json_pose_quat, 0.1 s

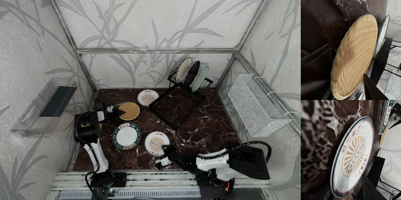R 165 -31 29, 63 48 -61, 47 38 80, 46. L 433 279 29, 48 -63 -61, 39 -46 80, 48. Camera -120 65 883, 64 0 -77, -1 -100 0
{"right": {"position": [0.165, -0.031, 0.029], "rotation": [0.201, 0.389, 0.807, 0.396], "gripper": 0.046}, "left": {"position": [0.433, 0.279, 0.029], "rotation": [0.423, 0.844, 0.300, 0.134], "gripper": 0.048}}

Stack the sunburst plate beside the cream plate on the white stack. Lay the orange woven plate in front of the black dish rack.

{"right": {"position": [0.161, -0.024, 0.025], "rotation": [0.187, 0.377, 0.818, 0.392], "gripper": 0.002}, "left": {"position": [0.442, 0.285, 0.029], "rotation": [0.411, 0.845, 0.307, 0.149], "gripper": 0.003}}
